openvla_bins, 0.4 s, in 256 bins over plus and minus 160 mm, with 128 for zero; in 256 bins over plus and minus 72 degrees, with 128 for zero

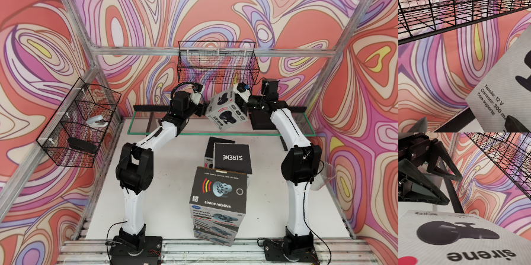R 144 -154 899, -88 -15 45, 32 -88 34, 8. L 17 -162 920, 54 -52 67, 82 49 -29, 69. Camera 881, 0 -66 -75

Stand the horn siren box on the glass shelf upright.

105 129 129 127 131 127 19 128 127 128 128 128 128 190
